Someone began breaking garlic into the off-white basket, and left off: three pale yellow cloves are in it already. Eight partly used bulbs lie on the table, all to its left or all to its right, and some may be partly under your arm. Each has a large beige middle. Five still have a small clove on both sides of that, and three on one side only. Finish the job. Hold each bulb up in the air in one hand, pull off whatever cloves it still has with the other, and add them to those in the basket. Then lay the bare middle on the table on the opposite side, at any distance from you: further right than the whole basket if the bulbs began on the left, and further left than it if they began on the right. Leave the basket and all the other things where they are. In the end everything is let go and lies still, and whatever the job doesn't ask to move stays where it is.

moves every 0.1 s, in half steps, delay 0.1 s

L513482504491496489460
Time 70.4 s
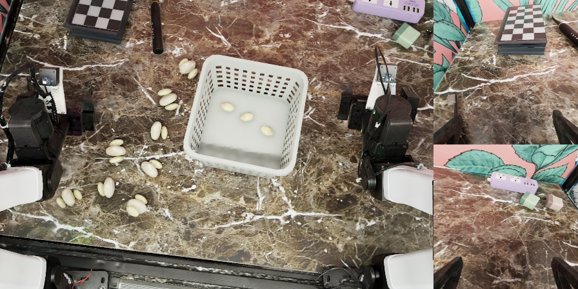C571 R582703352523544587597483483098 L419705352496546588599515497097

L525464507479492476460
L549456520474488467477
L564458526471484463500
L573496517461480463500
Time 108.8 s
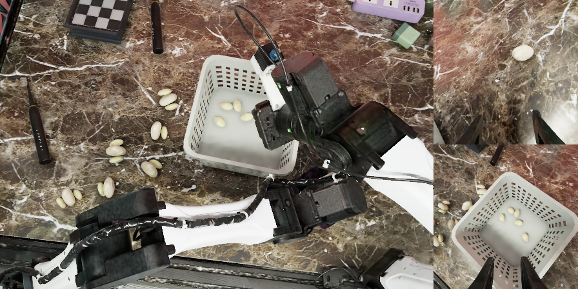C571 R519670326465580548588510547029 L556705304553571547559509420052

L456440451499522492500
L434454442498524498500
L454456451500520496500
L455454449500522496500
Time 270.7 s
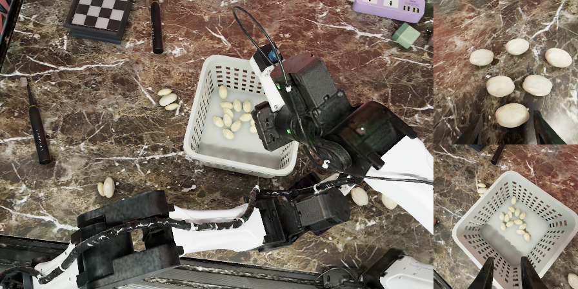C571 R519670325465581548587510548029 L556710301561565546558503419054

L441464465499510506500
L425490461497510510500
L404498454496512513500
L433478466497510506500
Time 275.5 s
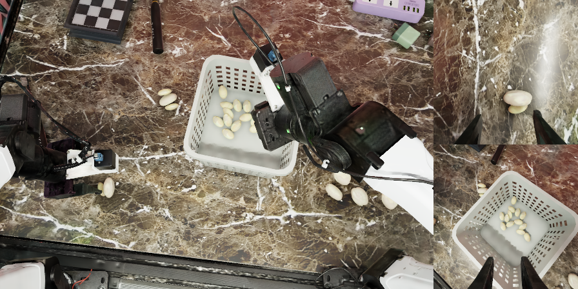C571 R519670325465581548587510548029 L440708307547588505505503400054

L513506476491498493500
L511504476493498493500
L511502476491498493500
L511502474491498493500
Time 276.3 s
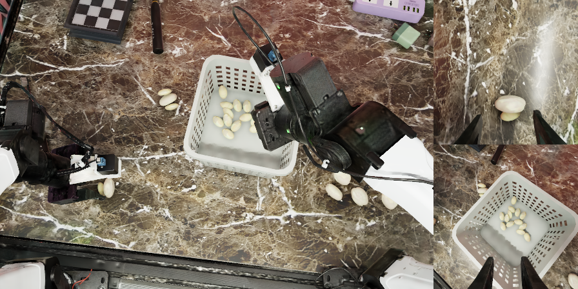C571 R519670325465581548587510548029 L442709305549587502505500400054

L502496498
hold
hold
hold
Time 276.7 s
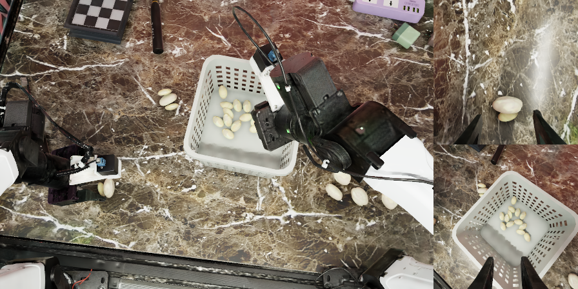C571 R519670325465581548587510548029 L442709304550587502505499400054

hold
L504514501
L508524501
L510532503
L509532509500500500500
L506528513
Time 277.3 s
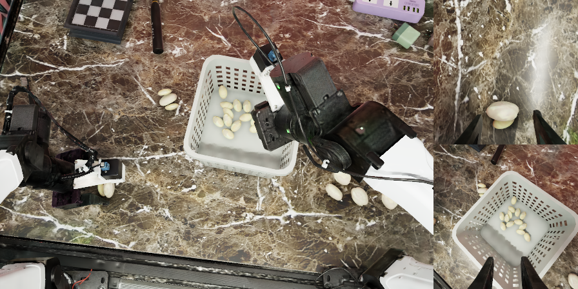C571 R519670325465581548587510548029 L444712303550587500504498400054

L504526514
L505522511
L505522509
L505524509
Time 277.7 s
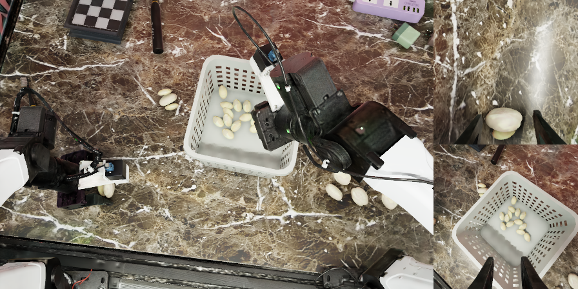C571 R519670325465581548587510548029 L445715303550587500504498400054

L503518510
L501514510
L499508510
L499508508
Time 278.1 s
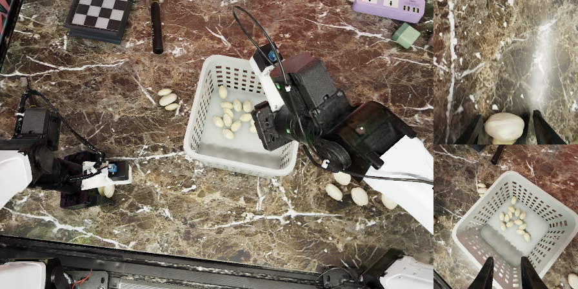C571 R519670325465581548587510548029 L445716304550587501505498400054

L499508506
L499508506
L500506504
L500504502
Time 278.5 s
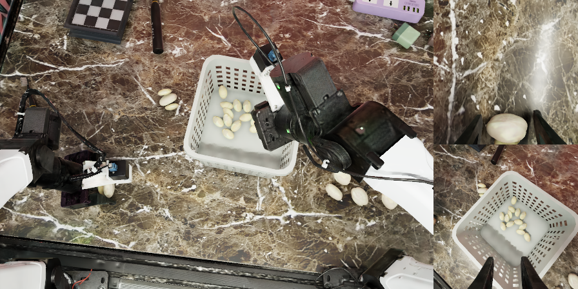C571 R519670325465581548587510548029 L445717304550587501505498400054

hold
hold
hold
hold
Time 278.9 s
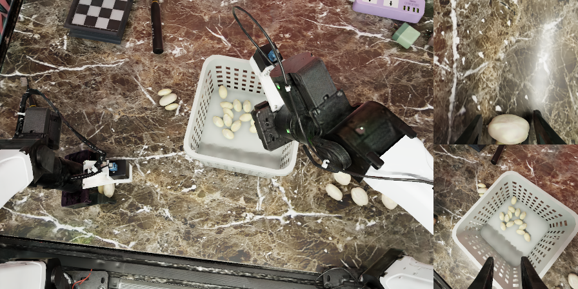C571 R519670325465581548587510548029 L445717305550587501505499400054

L500500500498502500460
L498500500498502500460
L498500500500500500460
L498500500500500502461
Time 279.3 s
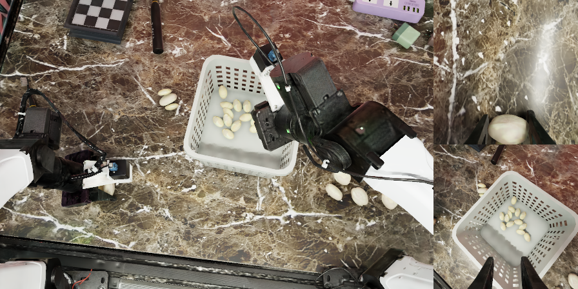C571 R519670325465581548587510548029 L445717305550587501505498400041

L498500500500500502461
L500472500500496498490
L500444500500492496490
L515420506501484490490
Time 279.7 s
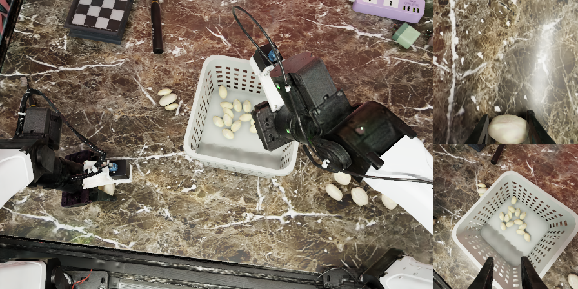C571 R519670325465581548587510548029 L445717304550587500505497400041

L530402514504478483490
L536410512501476480490
L552420510497474476490
L564424514495472474490
